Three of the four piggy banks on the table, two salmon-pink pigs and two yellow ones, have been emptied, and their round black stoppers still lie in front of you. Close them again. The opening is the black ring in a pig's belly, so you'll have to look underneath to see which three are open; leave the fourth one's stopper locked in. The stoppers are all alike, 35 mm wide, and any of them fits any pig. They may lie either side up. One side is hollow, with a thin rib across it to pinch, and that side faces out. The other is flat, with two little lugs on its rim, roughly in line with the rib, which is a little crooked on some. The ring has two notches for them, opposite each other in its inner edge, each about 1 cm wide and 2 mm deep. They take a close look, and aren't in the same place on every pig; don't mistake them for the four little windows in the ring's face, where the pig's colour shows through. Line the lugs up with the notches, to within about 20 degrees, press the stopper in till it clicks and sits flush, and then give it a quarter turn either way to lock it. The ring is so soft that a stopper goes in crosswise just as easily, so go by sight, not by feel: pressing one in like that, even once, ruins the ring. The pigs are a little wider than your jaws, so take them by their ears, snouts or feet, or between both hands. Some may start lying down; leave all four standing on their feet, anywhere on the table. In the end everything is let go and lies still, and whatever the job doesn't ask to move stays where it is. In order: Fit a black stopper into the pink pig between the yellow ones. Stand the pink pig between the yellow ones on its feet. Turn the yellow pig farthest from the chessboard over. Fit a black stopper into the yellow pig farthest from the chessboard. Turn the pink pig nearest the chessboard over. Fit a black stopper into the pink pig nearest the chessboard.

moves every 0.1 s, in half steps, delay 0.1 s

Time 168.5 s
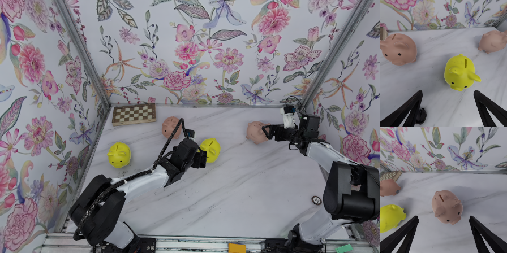C550 R594682402463551577593523529092 L505688373529563572595486473093

R501504502536446486500 L446572465434484521500
R502498504538448487500 L447576462434484521500
R501490506541448488500 L445576459432484521500
R501486506543446487500 L446572456434486521500
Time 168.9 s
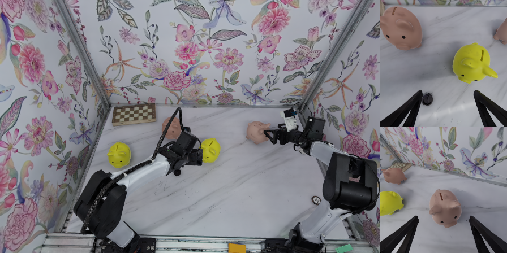C550 R596686403448544573585514551092 L499692372520580556598487483093

R498486501533458490500 L446566456434486521500
R495488494521472493500 L447562453433484519500
R489494488512482498500 L457552457447488516500
R492498488506488499500 L461548455451488514500
